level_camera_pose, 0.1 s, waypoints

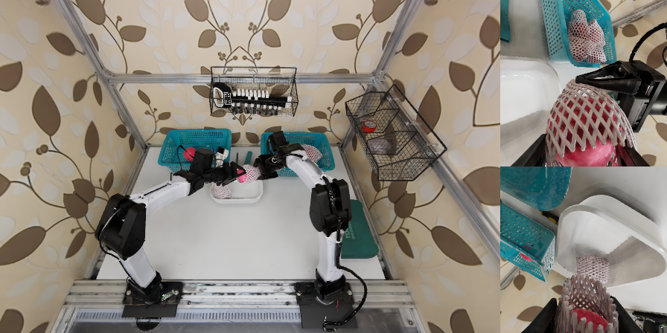R 22 739 561, -59 78 19, 28 42 -86, 49. L -46 700 526, 79 48 38, 57 -81 -17, 63. Camera 890, 0 78 63, 100 1 0
R505685390441578519528542414049 L488675381579548538557419483063

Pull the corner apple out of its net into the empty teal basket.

R513689394448583520534542416039 L487674382580547537556419483053
